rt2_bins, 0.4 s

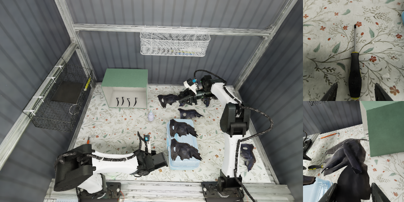R 453 -127 190, -1 95 -31, 97 -6 -22, 46. L 174 77 59, 64 -3 -77, -5 -100 -1, 50. Camera -114 58 877, 62 -1 -78, -1 -100 1

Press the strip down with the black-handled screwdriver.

0 128 128 128 128 128 128 155 138 119 115 117 124 128 114
